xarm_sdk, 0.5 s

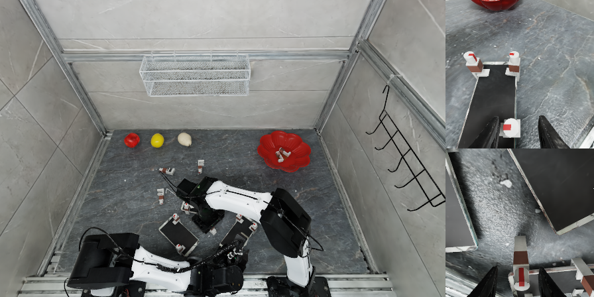R 197 -9 67, 0 -2 -100, 70 -71 1, 44. L 111 -118 65, 67 -54 -51, -62 -79 2, 39. Camera -122 -57 879, 65 0 -76, -1 -100 0
right.set_servo_cartesian([196.7, -9.4, 67.0, 179.2, 0.7, 44.4])
right.set_gripper_position(399)
left.set_servo_cartesian([110.6, -118.5, 65.1, 177.3, -59.6, -35.9])
left.set_gripper_position(362)

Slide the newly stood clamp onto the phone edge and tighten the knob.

right.set_servo_cartesian([194.8, -7.9, 70.5, 180.1, 0.1, 53.2])
right.set_gripper_position(407)
left.set_servo_cartesian([113.8, -113.9, 47.8, 180.3, -57.8, -38.4])
left.set_gripper_position(366)
